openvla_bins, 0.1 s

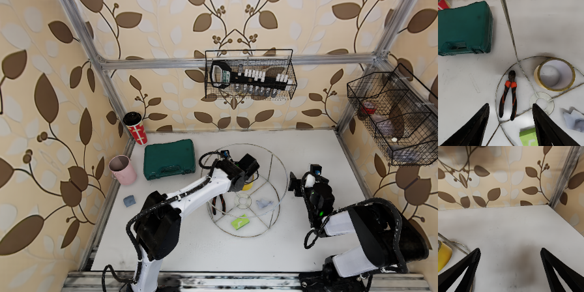R 345 119 890, 5 -58 81, 100 4 -4, 93. L 16 141 860, -19 16 97, 98 -6 20, 63. Camera 879, -4 -66 -75

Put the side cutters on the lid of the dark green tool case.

128 128 128 128 128 128 255 126 134 132 126 128 129 170
